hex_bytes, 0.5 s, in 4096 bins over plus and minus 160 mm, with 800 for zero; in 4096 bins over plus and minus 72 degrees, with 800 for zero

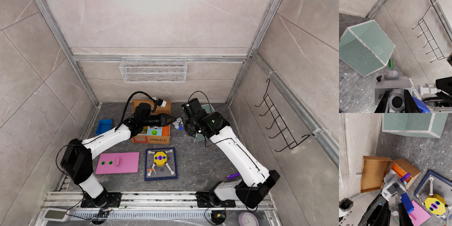R 93 575 425, -15 77 62, 31 64 -71, 15. L 25 617 472, 92 27 27, 38 -78 -50, 20. Camera 905, 1 76 65, 100 -1 0

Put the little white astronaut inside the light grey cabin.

7E67FE8A37EA801810EAF800800800800800800FFF
